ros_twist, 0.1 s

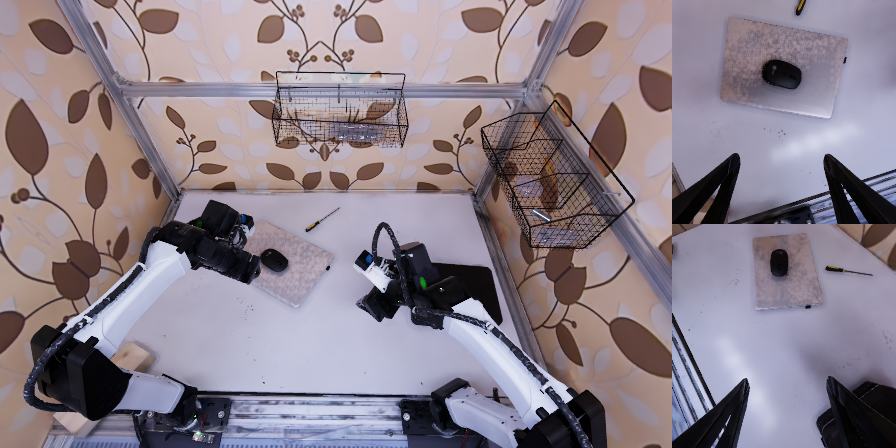R 239 -130 175, 39 54 -75, 81 -59 0, 76. L 298 193 188, 34 -13 -93, -35 -94 0, 83. Camera -130 -58 888, 63 2 -77, 1 -100 -1

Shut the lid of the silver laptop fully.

finished: true
